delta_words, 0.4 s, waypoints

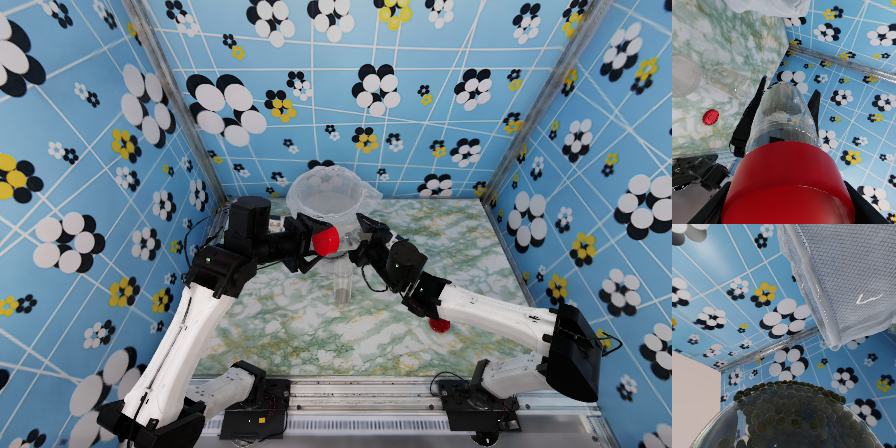R 48 552 444, -51 1 86, -38 90 -23, 64. L -30 497 364, 78 43 46, 22 -87 44, 69. Camera 881, 0 77 64, 100 0 0

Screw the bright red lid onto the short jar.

R near 1 tipaway 0 close 41 L right 16 down 11 away 12 tipaway 0 close 41
